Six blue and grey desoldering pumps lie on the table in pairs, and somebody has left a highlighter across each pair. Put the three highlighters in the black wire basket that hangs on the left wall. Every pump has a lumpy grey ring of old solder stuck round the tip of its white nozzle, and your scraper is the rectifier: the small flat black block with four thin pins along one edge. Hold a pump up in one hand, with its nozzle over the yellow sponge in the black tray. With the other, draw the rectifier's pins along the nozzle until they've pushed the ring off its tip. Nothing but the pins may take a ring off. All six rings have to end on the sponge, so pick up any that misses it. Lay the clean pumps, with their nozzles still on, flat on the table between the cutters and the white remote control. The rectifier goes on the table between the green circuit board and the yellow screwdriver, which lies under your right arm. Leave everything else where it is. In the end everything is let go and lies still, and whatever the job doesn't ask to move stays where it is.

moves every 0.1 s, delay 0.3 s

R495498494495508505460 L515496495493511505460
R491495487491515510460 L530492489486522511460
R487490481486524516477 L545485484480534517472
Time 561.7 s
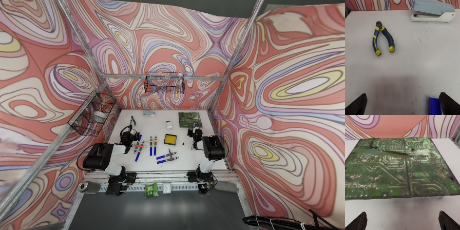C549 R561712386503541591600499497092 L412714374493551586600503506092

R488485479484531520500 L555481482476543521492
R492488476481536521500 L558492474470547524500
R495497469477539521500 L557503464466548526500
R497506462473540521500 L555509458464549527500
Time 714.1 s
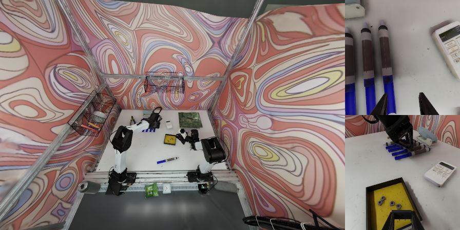C549 R516707363416531545548502588024 L468715389511586549597502475039

L541486428505535495500
L540489426504535495500
L539491425503535496500
L538493424502535496500
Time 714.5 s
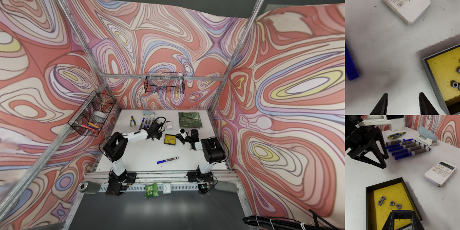C549 R516707363416531545548502588024 L479716364528586542583501444039

L537494424501535496500
L535495422501535496500
L530495431501530496500
L526494440501526497500
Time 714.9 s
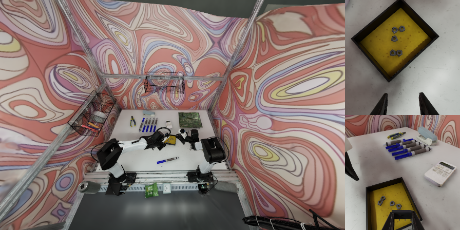C549 R516707363416531545548502588024 L492717336543586528554500416039

L519493459500519497500
L513493472500514497500
L507493485500509497500
L504493491500506497500
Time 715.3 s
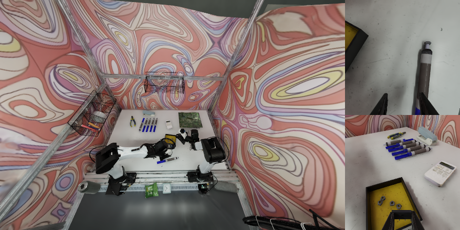C549 R516707363416531545548502588024 L500717318549586517533500406039

L503494494500504497500
L502494495500504497500
L502494495500503497500
L501494495499503497500
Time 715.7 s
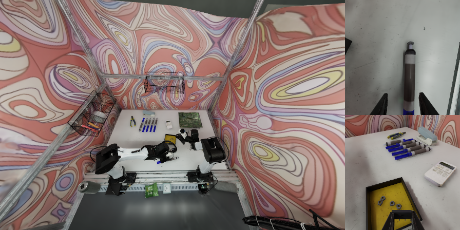C549 R516707363416531545548502588024 L501717316550585515529500404039

L501494496499503498500
L502495497
L501498499
hold
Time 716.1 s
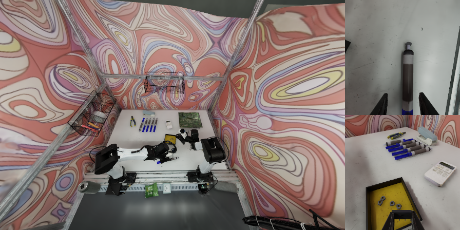C549 R516707363416531545548502588024 L501716315552585514527500404039

hold
hold
hold
L500508499
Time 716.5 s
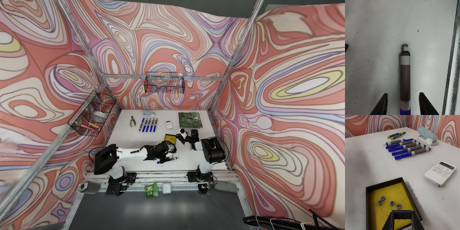C549 R516707363416531545548502588024 L501716314552584513525499403039

L501516498
L501525497
L501533496
L501532496
L502526499
L503517501
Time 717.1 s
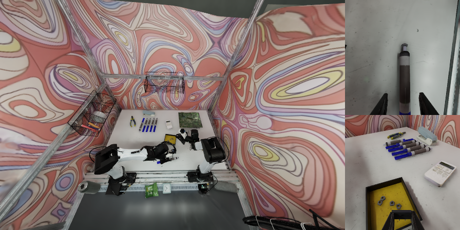C549 R516707363416531545548502588024 L501721313552584512524499403039

L502514502
L500513501
L499512500
L498512500
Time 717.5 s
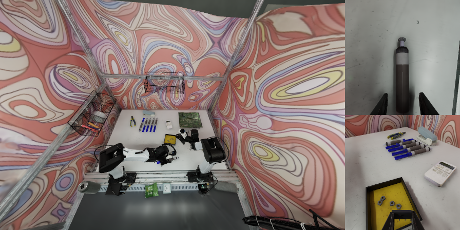C549 R516707363416531545548502588024 L502724313554583513524499403039

L497512499
L497512499
L496512499
L496510499
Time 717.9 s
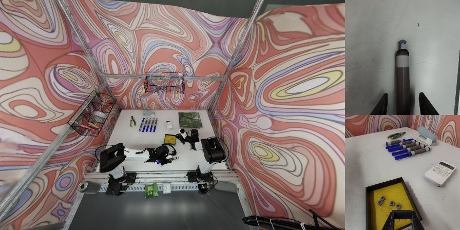C549 R516707363416531545548502588024 L503724314554583513524500403039

L498506500
L500501501500499500461
L500500501501500500461
L500500501501500500482
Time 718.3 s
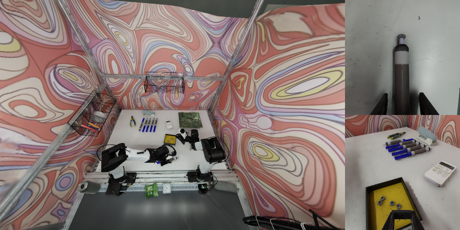C549 R516707363416531545548502588024 L502727313553584512524499403039

L500500501500500500483
L500500500500500500483
hold
hold
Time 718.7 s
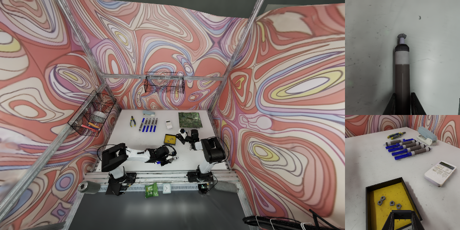C549 R516707363416531545548502588024 L502727313553584513525499403018

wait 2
L500485500
L500470500
L495459511500505500490
L492449524501509498490
L483457545501517498490
L473469557500525499490
L471482556499531500490
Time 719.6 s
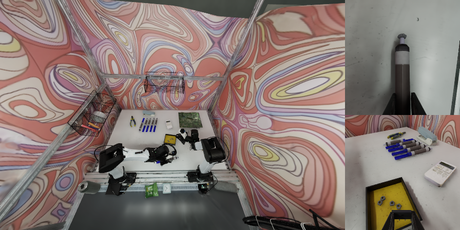C549 R516707363416531545548502588024 L501720316552584512523499403018

L474490548498535501490
L480498534497536500490
L485499527497535499490
R494500499 L489500523496532498490
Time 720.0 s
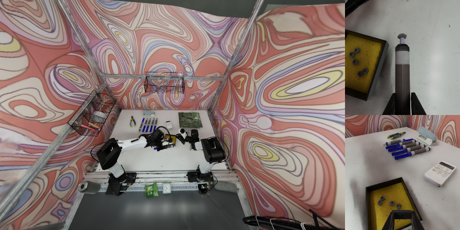C549 R516707363416531545548502588024 L491713344553585505507501400018

R488500498 L491501523496530497490
R483500498 L491502524495527497490
R478500497 L490502523495525497490
R478500498 L491501517494522497490
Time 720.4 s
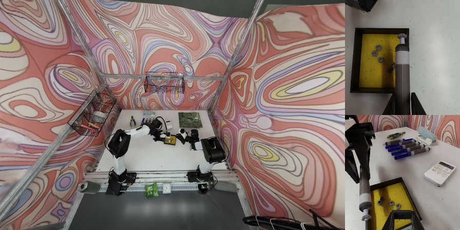C549 R515707363417531545548501588024 L488715356551586493483501401018

R479500499 L491499510493520497490
R479499499 L493496500492516497490
R479498500 L494494493492512497490
R481497501 L495492486492508497490
